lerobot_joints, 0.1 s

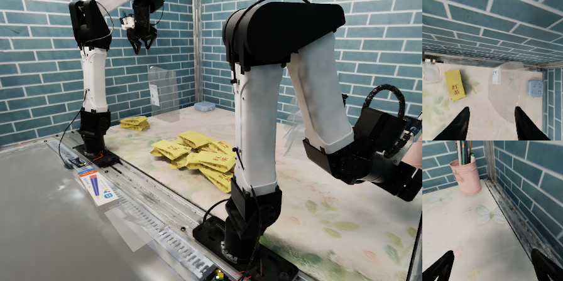R joints -32 86 22 42 -15 0, 347 -468 96, 89 -26 -37, -31 -95 -10, 92. L joints 15 100 125 -92 -26 -78, 318 461 329, 23 51 -83, 95 5 30, 55. Camera -292 -502 377, 67 63 -39, 68 -73 0
{"right_j1.pos": -31.7, "right_j2.pos": 86.2, "right_j3.pos": 21.9, "right_j4.pos": 42.4, "right_j5.pos": -14.9, "right_j6.pos": 0.4, "right_grip.pos": 100, "left_j1.pos": 15.0, "left_j2.pos": 100.1, "left_j3.pos": 125.0, "left_j4.pos": -92.1, "left_j5.pos": -25.8, "left_j6.pos": -78.2, "left_grip.pos": 60}

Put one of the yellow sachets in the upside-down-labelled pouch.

{"right_j1.pos": -31.7, "right_j2.pos": 86.2, "right_j3.pos": 21.9, "right_j4.pos": 42.4, "right_j5.pos": -14.9, "right_j6.pos": 0.4, "right_grip.pos": 100, "left_j1.pos": 16.9, "left_j2.pos": 95.1, "left_j3.pos": 115.4, "left_j4.pos": -90.4, "left_j5.pos": -18.9, "left_j6.pos": -80.6, "left_grip.pos": 70}
